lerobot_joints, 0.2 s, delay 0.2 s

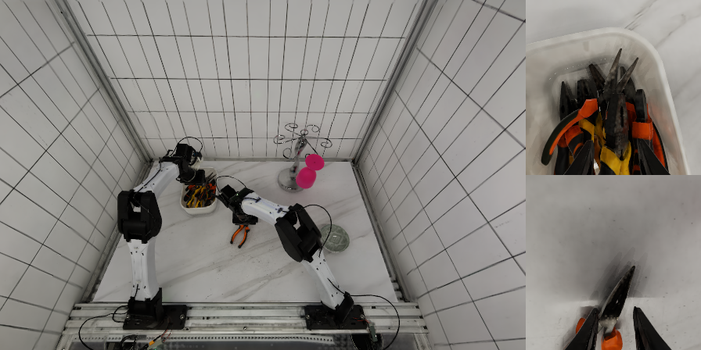R joints 45 132 106 -57 14 45, 358 7 34, 26 -8 -96, 0 -100 8, 33. L joints -6 129 110 -48 9 1, 526 231 91, 37 -19 -91, -17 -98 13, 38. Camera -116 -55 899, 65 0 -76, 0 -100 0
{"right_j1.pos": 45.4, "right_j2.pos": 131.9, "right_j3.pos": 105.7, "right_j4.pos": -57.3, "right_j5.pos": 14.0, "right_j6.pos": 44.8, "right_grip.pos": 36, "left_j1.pos": -5.7, "left_j2.pos": 128.5, "left_j3.pos": 110.2, "left_j4.pos": -48.4, "left_j5.pos": 8.7, "left_j6.pos": 0.6, "left_grip.pos": 40}

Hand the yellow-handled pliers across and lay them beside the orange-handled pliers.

{"right_j1.pos": 45.5, "right_j2.pos": 127.6, "right_j3.pos": 106.5, "right_j4.pos": -54.7, "right_j5.pos": 13.6, "right_j6.pos": 45.0, "right_grip.pos": 36, "left_j1.pos": -5.5, "left_j2.pos": 130.7, "left_j3.pos": 112.6, "left_j4.pos": -46.8, "left_j5.pos": 10.1, "left_j6.pos": 2.2, "left_grip.pos": 39}
